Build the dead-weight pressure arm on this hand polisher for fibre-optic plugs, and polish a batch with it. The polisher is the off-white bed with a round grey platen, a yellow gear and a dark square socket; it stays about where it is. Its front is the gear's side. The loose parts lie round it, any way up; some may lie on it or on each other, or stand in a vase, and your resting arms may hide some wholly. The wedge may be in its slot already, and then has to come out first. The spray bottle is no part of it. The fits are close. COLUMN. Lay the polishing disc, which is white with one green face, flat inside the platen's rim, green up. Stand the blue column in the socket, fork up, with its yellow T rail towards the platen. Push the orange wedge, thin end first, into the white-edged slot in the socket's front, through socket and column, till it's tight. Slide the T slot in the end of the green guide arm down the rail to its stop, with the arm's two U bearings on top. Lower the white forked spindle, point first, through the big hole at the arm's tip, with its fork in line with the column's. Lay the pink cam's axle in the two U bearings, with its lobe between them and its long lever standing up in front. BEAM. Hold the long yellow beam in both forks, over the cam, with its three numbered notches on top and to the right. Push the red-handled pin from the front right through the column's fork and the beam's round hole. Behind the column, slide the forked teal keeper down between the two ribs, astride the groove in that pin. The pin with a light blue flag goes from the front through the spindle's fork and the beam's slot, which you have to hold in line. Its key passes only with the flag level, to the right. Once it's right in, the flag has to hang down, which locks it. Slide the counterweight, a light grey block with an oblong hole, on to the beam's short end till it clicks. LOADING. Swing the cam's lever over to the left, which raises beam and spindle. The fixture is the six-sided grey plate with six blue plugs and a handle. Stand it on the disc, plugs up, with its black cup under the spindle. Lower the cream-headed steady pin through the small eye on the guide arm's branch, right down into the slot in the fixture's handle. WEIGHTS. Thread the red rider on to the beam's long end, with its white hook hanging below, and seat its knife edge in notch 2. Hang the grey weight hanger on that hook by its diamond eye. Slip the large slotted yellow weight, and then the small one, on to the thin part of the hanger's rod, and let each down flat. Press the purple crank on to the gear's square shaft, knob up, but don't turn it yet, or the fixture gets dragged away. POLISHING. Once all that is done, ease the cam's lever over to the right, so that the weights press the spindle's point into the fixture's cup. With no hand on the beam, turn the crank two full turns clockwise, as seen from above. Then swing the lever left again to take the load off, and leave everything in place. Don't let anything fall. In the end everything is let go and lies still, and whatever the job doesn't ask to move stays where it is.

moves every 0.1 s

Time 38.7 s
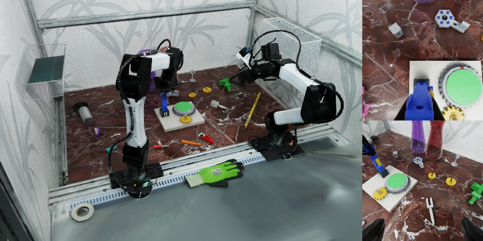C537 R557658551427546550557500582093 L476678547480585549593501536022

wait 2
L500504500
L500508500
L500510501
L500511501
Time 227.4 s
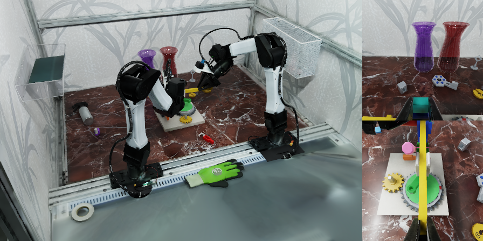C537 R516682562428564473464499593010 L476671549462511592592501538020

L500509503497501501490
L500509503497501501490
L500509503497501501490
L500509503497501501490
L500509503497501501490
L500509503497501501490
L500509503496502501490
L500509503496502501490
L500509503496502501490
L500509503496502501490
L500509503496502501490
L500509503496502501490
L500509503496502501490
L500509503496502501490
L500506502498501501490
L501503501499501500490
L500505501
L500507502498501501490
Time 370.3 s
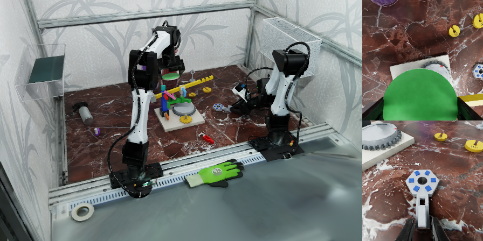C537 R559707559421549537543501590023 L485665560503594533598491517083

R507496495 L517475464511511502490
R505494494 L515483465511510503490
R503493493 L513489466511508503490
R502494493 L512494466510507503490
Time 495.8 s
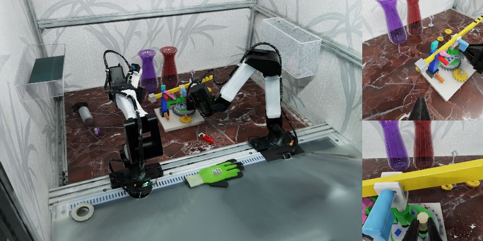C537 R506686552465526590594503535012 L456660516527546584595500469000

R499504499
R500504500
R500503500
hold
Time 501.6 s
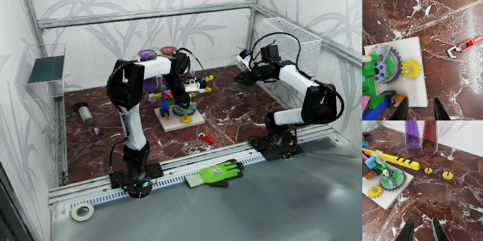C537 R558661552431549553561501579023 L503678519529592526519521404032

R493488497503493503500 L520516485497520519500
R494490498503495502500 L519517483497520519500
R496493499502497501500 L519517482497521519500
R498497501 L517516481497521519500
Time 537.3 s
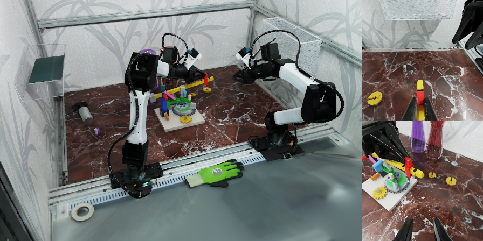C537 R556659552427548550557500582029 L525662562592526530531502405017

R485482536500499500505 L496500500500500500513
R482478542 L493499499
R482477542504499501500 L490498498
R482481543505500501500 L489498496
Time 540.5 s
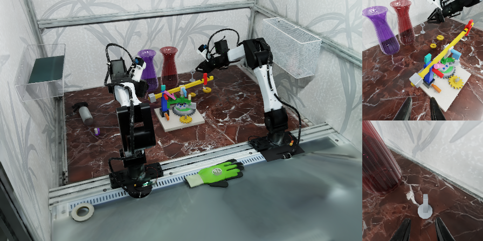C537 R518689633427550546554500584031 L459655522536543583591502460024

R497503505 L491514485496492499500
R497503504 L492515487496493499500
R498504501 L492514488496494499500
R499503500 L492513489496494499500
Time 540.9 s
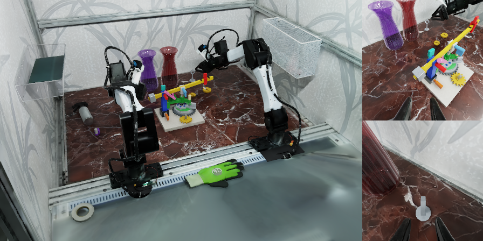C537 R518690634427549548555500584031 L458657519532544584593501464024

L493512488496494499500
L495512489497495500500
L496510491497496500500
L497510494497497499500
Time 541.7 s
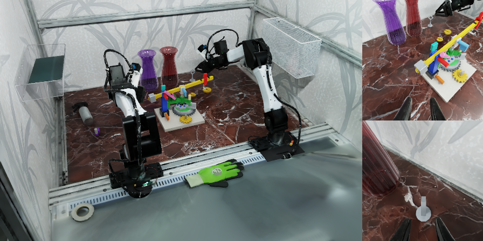C537 R517690634427549548555500584031 L456659517528546584595501468024

L499504498
hold
hold
hold
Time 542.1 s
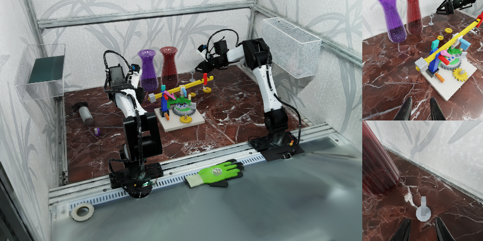C537 R517690634427549548555500584031 L455660516528547584595500469024

hold
R495503502
R491506505
R488509506
R487511505
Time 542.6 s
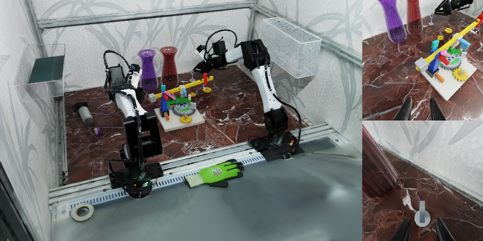C537 R515692636427549548554499584031 L455660516528547584595500469024

R491507503
R493504503
R495503504499500500500
R494504504
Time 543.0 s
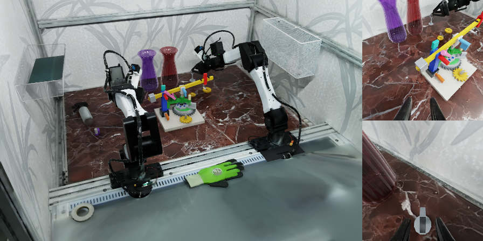C537 R513693638427548548554499584031 L455660516528547584595500469024

R493507502
R495508499497500499500
R494509499497500499500
R494508500497501498500
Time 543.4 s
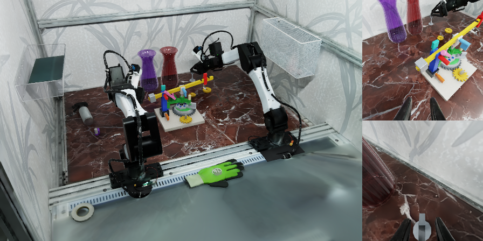C537 R511694639426548548554499584031 L455660516528547584595500469024

R496507500497501498500
R498507498497501498500
R500507497497500499500
R501506497497500499500
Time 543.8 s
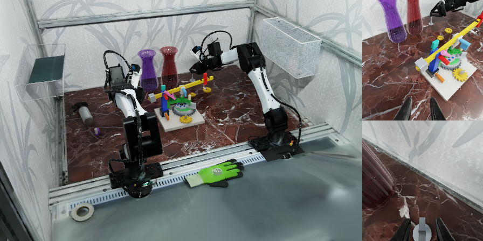C537 R510694640427548548554499584031 L455660516528547584595500469024

R501506497497500499500
R501506497497500499469
R501505498498500499469
R500503498498500499488
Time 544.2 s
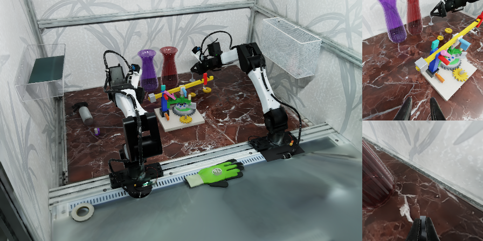C537 R510695639427549547554500584008 L455660516528547584595500469024

R500503498499500500493
R500503498499500500493
R500503499499500500493
R500503499
R500503499
R500503499
R500503499
R500503499
R500503499
R500503499
R500503499
R500503499
R500503499
R500502499
R500502499
R500502499
R500496499
R499490500
R498477495500498500493
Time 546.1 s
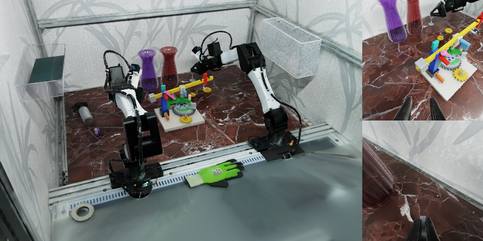C537 R510695639427550547554500584008 L455660516528547584595500469024

R497463489501497499493
R495451485502496499493
R493443475503493498493
R492434468507491499493
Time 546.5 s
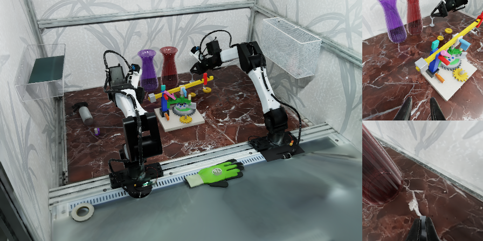C537 R509693634428555542552503585008 L455660516528547584595500469024

R492427465510490500493
R495435475511492501493
R495439474512491501493
R496445470511491500493
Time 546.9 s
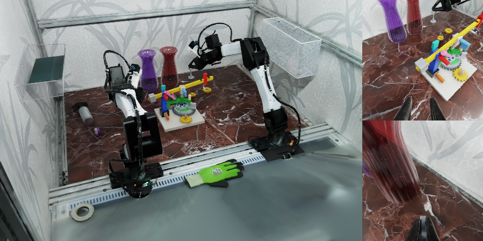C537 R506683626426555539545499589008 L455660516528547584595500469024

R496446462511490499493
R496446471511491501493
R495441471513491502493
R497442470515492501493
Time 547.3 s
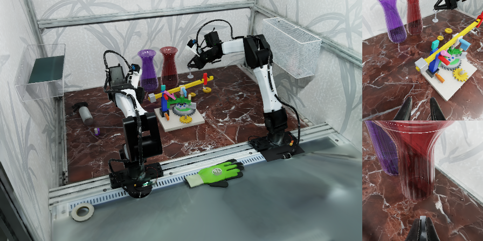C537 R505677616424556535538495592008 L455660516528547584595500469024

R499443463515492500493
R498447472514493501493
R499445473516494501493
R501446472517495500493
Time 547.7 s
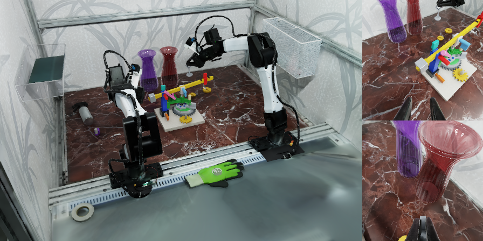C537 R503670606423555532531488594008 L455660516528547584595500469024

R503447466518495499493
R501449474516496500493
R501449474515497501493
R503453472514498502493
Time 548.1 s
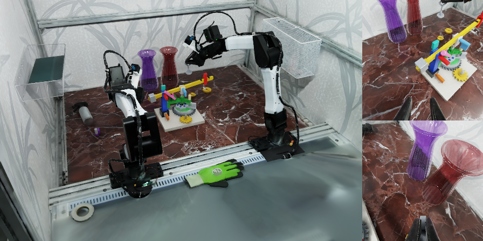C537 R502662597422554532525479595008 L455660516528547584595500469024

R504455464513497501493
R503457472512497502493
R502455472511497504493
R503458469509498505493
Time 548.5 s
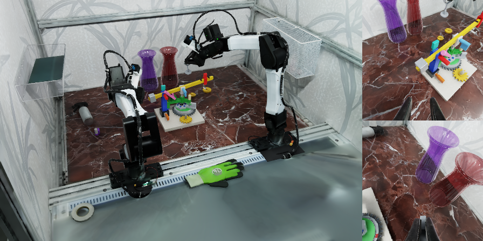C537 R501658587421553531521475595008 L455660516528547584595500469024

R503460461507497505493
R502460470507498505493
R503460470505498507493
R505464467502499507493
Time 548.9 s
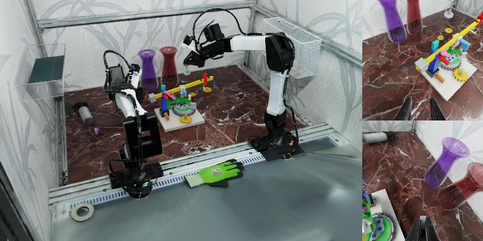C537 R500654576419552528516474595008 L455660516528547584595500469024

R505466459500498507493
R504465468502498507493
R505465468501498508493
R507468465499498508493
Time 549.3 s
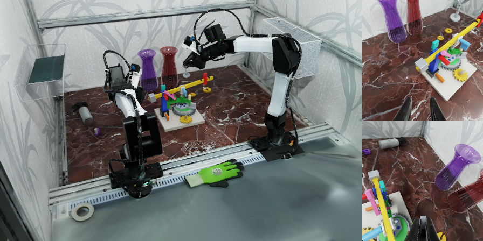C537 R499651565417551523513478597008 L455660516528547584595500469024

R507470457496497508493
R505469466498497508493
R507470466497497508493
R509474463496497508493
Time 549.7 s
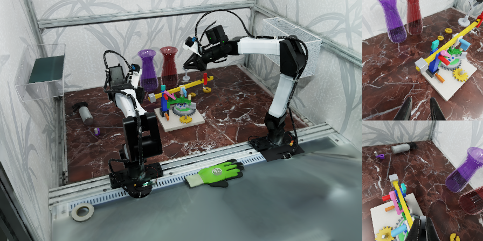C537 R500649554415550517510484598008 L455660516528547584595500469024

R510477453494495508493
R508475463496496508493
R509477465496496509493 L507505504500501502505
R510483465495496509493 L514510509499502503505
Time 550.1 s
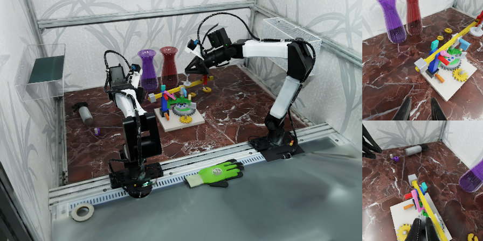C537 R501649543414550510506492599008 L457661517529547583594500467027

R511488456493495509493 L519515513498502504500
R508493461495495510493 L521516516499500506500
R506499470497496511493 L523517518501498507500
R504505479498497511493 L523516518502497507500
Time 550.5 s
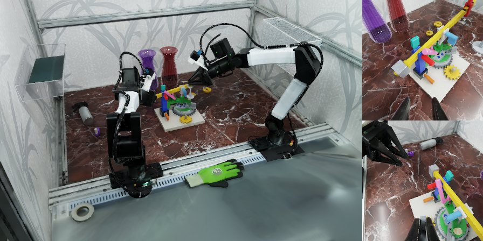C537 R505658530414551500502502600008 L469668519534552578591504458028

R502509487500498511493 L523512516504495507500
R501508494503499512493 L523507514506493506500
R500507498505499513493 L526505513508493505500
R498492500506500513493 L512502511507492503500
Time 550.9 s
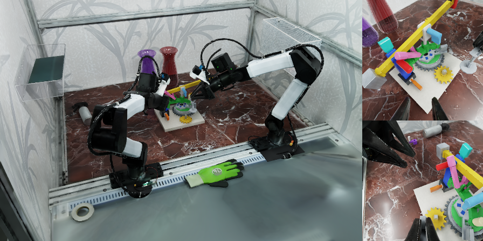C537 R508673527415552498501506600008 L481674521534553578589510455028

R495477502506500513493 L513500510508491502500
R492468503506499513493 L518499507509491502500
R494469502506499512493 L530501503509494501500
R495472501505499510493 L531501501511491500500
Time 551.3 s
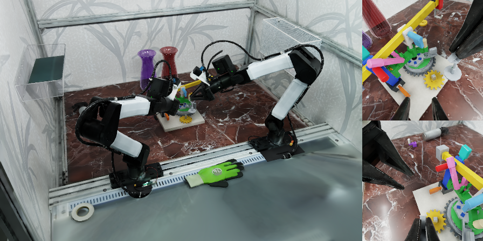C537 R507672527413549499501504600008 L492677520533550580588515455028

R496474501505499509493 L525498502512488498500
R497477501504500508493 L521494502513486496500
R498481500503500506493 L515490504514483494500
R499488500502500504493 L510488505514482492500
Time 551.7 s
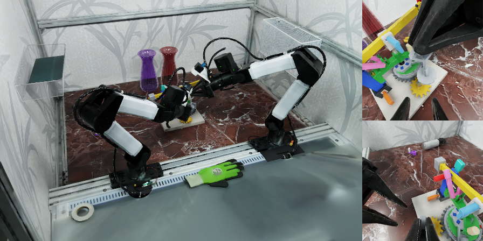C537 R506667528410543500501501600008 L503679518529543586590519460028

R499496500 L506487505513482492500
L501487505511483492500
L499487506511481491500
L499489507511480491500
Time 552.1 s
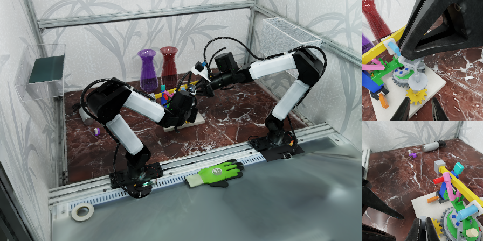C537 R506666528409542500500500600008 L507679518521533592594517472028

L499491506511480491500
L498490505511479489500
L498487503512479487500
L498486502513479487500
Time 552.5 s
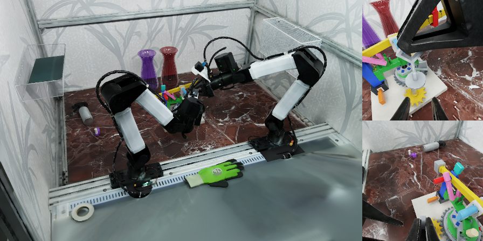C537 R506666528409542500501501600008 L508681517509526596598514487028

L497484503511484489500
L495483504508488491500
L494483504506491493500
L495488503504493496500
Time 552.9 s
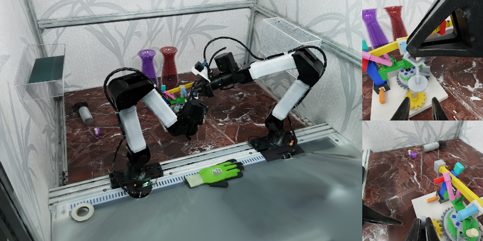C537 R506666528409542500501501600008 L508679518503519598600508496028

L496490503503495497500
L498492503502496498500
L499494502501497499500
L499496501
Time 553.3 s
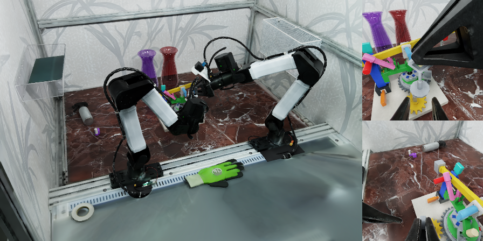C537 R506666528409542500501501600008 L508676518500517599600505499028

hold
L498502499
L499502499
hold
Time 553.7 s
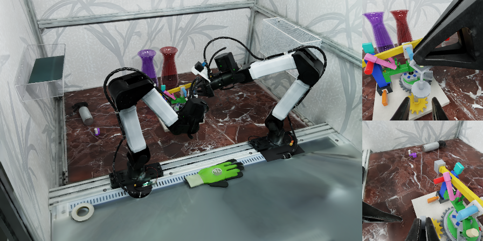C537 R506666528409542500501501600008 L507676518499517598600506500028

hold
hold
hold
hold
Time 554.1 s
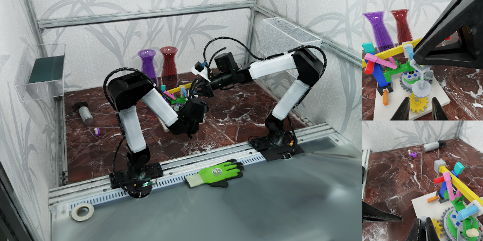C537 R506666528409542500501501600008 L507676518499517598600507500028

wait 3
L500502506
L500503513501500500500
L501504517
L502505519501500502500
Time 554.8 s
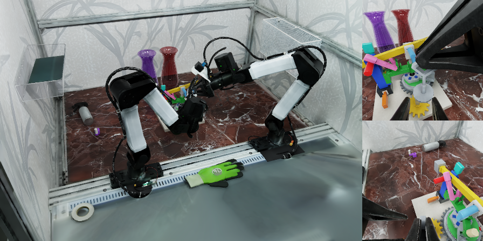C537 R506666528409542500501501600008 L506677521497517598600506502028

L504502513
L506500511
L505500511
L503502510
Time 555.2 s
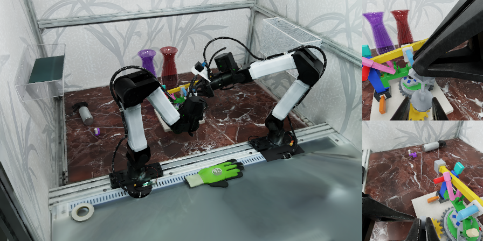C537 R506666528409542500501501600008 L507677524497517599600506502028

L503503510
L503503510
L504503509
L503503510
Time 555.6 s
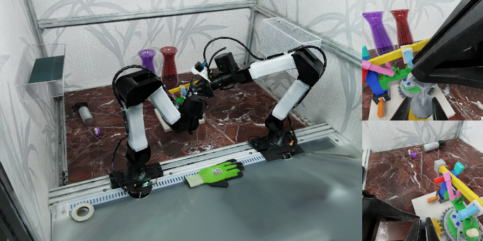C537 R506666528409542500501501600008 L507678526497517599600506502028

L504503511
L503503510
L503503507
L503502504
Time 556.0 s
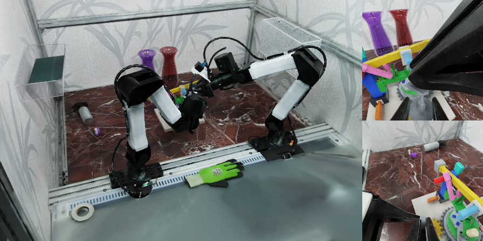C537 R506666528409542500501501600008 L507678528497517599600506502028

L502502504
L502502504
L502502504500501502472
L502502503500501502472
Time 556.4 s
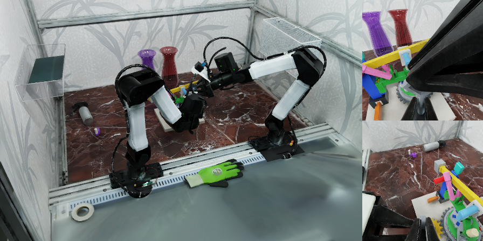C537 R506666528409542500501501600008 L507678528498517599600507501010

L502501502500501501489
L501501501500500501493
L500500501500500501493
L500500500500500501493
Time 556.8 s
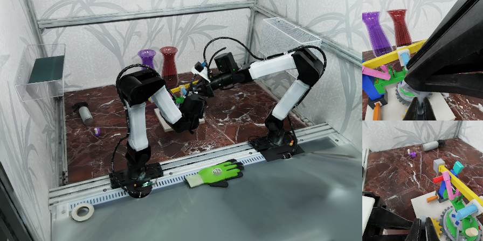C537 R506666528409542501501500600008 L508678529498516599600507501008

hold
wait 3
R500499499500499500515
R500499499500499500515
R500499499500499500512
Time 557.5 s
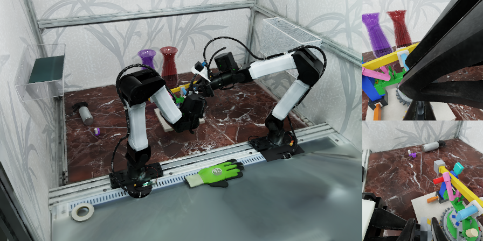C537 R506666528409542500501500600021 L508678529498516599600508500008

hold
hold
hold
R511498501
R521494502500501499500
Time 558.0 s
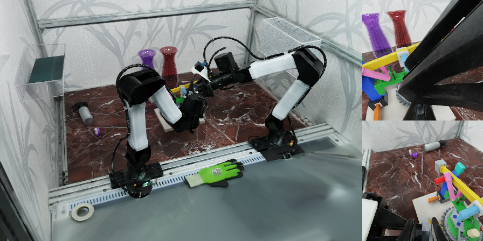C537 R506665527409542499500501600021 L508678529498516599600508500008

R529489501
R533487501
R535496509500504498500
R536504518499508496500
